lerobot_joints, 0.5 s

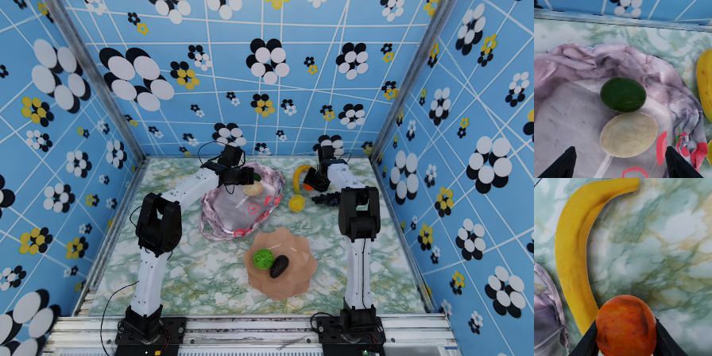R joints 3 134 109 -40 -12 30, 547 -241 38, 39 23 -89, -34 -87 -37, 43. L joints -26 129 110 -32 0 -23, 527 44 108, 55 -28 -79, -14 -96 25, 80. Camera -116 -48 888, 64 0 -77, 0 -100 0
{"right_j1.pos": 3.2, "right_j2.pos": 134.4, "right_j3.pos": 109.0, "right_j4.pos": -40.5, "right_j5.pos": -12.2, "right_j6.pos": 29.7, "right_grip.pos": 47, "left_j1.pos": -26.1, "left_j2.pos": 128.7, "left_j3.pos": 109.6, "left_j4.pos": -31.8, "left_j5.pos": 0.4, "left_j6.pos": -22.9, "left_grip.pos": 86}

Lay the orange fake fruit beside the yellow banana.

{"right_j1.pos": 3.2, "right_j2.pos": 133.8, "right_j3.pos": 107.6, "right_j4.pos": -38.4, "right_j5.pos": -14.4, "right_j6.pos": 29.4, "right_grip.pos": 0, "left_j1.pos": -26.7, "left_j2.pos": 128.6, "left_j3.pos": 109.5, "left_j4.pos": -29.7, "left_j5.pos": -0.7, "left_j6.pos": -22.8, "left_grip.pos": 86}
